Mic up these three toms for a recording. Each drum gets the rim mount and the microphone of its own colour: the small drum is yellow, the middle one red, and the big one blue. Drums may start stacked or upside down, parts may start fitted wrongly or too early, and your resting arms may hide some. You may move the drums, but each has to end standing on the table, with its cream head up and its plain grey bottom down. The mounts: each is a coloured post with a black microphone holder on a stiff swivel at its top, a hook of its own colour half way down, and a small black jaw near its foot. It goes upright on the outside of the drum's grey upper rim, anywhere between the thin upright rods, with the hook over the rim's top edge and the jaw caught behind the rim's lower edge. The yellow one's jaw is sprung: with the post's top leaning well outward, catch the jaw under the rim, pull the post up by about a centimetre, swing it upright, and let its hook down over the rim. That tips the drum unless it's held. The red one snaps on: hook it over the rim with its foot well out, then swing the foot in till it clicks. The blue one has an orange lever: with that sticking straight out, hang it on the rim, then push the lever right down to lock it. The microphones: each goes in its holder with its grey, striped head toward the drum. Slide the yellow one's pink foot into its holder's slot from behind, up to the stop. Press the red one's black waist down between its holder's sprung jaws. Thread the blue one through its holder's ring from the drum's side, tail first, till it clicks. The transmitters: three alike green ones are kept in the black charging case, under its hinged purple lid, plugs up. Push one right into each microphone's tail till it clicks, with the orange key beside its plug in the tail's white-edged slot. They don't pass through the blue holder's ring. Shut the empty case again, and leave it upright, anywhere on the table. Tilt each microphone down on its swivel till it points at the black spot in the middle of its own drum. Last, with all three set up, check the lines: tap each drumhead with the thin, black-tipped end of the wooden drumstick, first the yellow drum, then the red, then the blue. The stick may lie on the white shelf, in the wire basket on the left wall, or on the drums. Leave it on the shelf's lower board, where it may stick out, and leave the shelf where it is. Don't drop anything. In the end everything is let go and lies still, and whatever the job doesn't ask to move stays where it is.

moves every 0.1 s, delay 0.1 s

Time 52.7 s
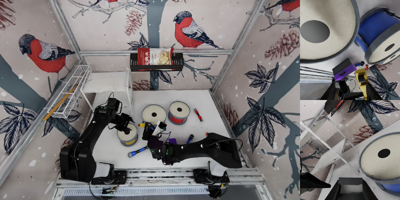C549 R499670347472515595576564513032 L473677345558581512543457579044

R503568505476492485490 L497502507516527499500
R493556503480494489490 L497500508517527499500
R485545502484496493490 L497499508518527499500
R486527500490498497490 L497500509518527499500
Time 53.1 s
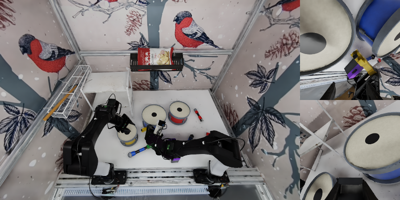C549 R499686349469537588584555506032 L473680345561579504562449561044

R493515500494499499490 L497501509518527499500
R499508500496500500490 L497501508517527499488
R500505501 L496501508517527499488
R500504501 L496501508517526499483
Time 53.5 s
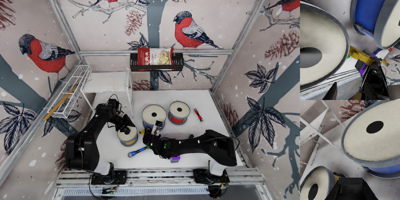C549 R497689348468541586584554506032 L472682344562579498574443535032

R500503501 L496502508517526499489
R500502502 L496503507517527499486
R500502502 L495503508517527499491
R501503501 L494504508516527500489
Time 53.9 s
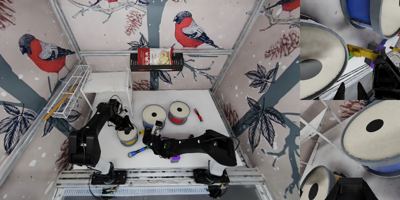C549 R497689348468541585584555505032 L472684344561579492579439508014

R501503500 L494504507516526500493
L493507507516526501491
L492509506516526502500
L493511507512520502500
